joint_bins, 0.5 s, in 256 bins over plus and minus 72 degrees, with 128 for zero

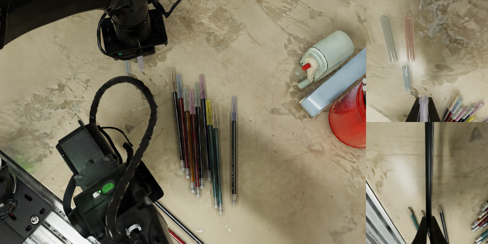R joints 73 122 96 -58 2 0, 130 110 54, 4 10 -99, 95 -30 1, 6. L joints -6 111 78 -60 4 -56, 336 254 45, -7 -6 -100, 76 -65 -1, 9. Camera 150 14 756, 19 14 -97, 61 -79 0

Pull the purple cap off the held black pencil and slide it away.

134 135 125 137 128 121 51 129 132 124 136 128 131 60
